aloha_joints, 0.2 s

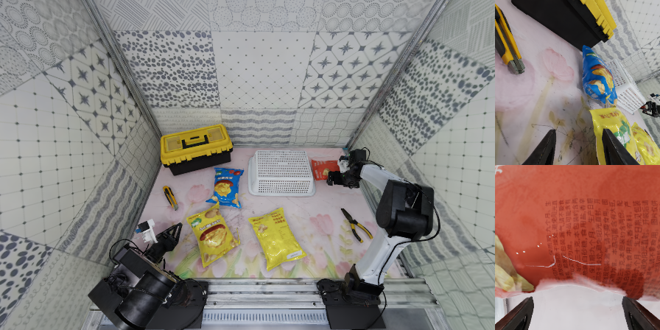R joints -14 114 81 -35 -3 -5, 449 -398 49, 36 -3 -93, -12 -99 -2, 87. L joints 60 72 5 7 75 11, 216 352 74, 90 -38 -22, -11 -68 73, 48. Camera -41 61 799, 63 0 -78, 0 -100 0
[1.044, 1.261, 0.086, 0.122, 1.317, 0.198, 0.52, -0.248, 1.995, 1.419, -0.609, -0.058, -0.092, 0.93]

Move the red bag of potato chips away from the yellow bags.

[1.044, 1.261, 0.086, 0.122, 1.317, 0.198, 0.52, -0.228, 1.993, 1.436, -0.637, -0.010, -0.003, 0.94]
